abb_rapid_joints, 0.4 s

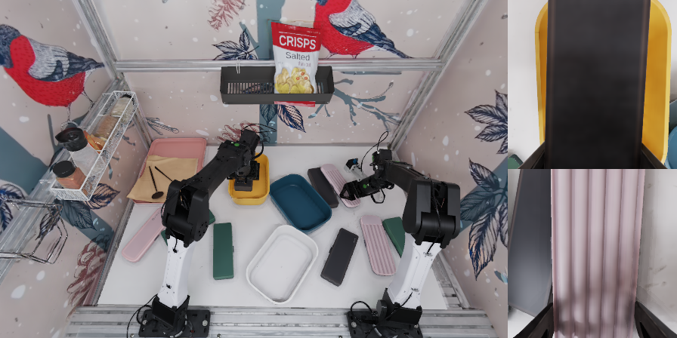R joints -8 120 85 -41 -22 -29, 448 -303 38, 27 35 -90, 42 -88 -22, 75. L joints -25 127 113 -55 -8 -20, 479 114 113, 37 -2 -93, -5 -100 0, 69. Camera -120 63 881, 64 2 -77, 1 -100 -1
T_ROB_R: MoveAbsJ [-8.2,120.2,85.5,-41.4,-22.4,-28.5], vmax, fine, tool0;
T_ROB_R: g_MoveTo 74.7;
T_ROB_L: MoveAbsJ [-24.5,126.9,113.1,-55.2,-7.9,-20.0], vmax, fine, tool0;
T_ROB_L: g_MoveTo 68.5;

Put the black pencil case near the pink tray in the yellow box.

T_ROB_R: MoveAbsJ [-9.2,106.6,82.9,-61.5,-30.4,-57.0], vmax, fine, tool0;
T_ROB_R: g_MoveTo 68.2;
T_ROB_L: MoveAbsJ [-26.2,129.5,116.6,-54.9,-9.8,-23.3], vmax, fine, tool0;
T_ROB_L: g_MoveTo 61.0;
